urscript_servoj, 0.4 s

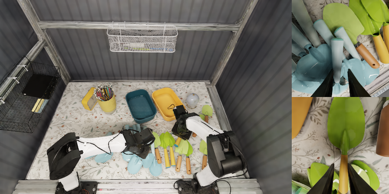R joints 14 91 52 -44 6 44, 278 -250 31, 14 -6 -99, -51 -86 -2, 34. L joints -62 102 66 -38 -1 -31, 175 -31 46, 14 -25 -96, -53 -83 14, 35. Camera -106 -40 893, 62 -1 -79, -1 -100 0
servoj([0.2388, 1.5918, 0.9114, -0.7646, 0.1038, 0.7755]) # right
rq_move(160) # right
servoj([-1.0866, 1.7810, 1.1587, -0.6563, -0.0104, -0.5472]) # left
rq_move(159) # left

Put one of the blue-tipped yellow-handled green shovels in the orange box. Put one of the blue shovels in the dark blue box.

servoj([0.2221, 1.6215, 0.8840, -0.7374, 0.1037, 0.7586]) # right
rq_move(163) # right
servoj([-1.0814, 1.7833, 1.1221, -0.6233, -0.0182, -0.5310]) # left
rq_move(162) # left
